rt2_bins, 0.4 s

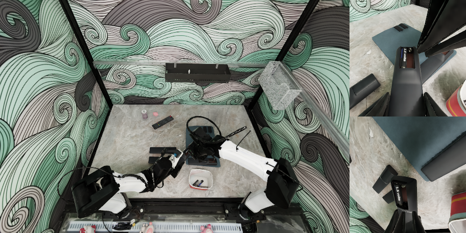R 259 -38 133, 27 33 -90, -65 -63 -42, 11. L 232 26 95, 66 -61 -45, -68 -73 0, 44. Camera -119 64 901, 64 -1 -77, 1 -100 2

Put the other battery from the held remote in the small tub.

0 132 134 123 134 126 128 226 128 128 128 128 128 128 255
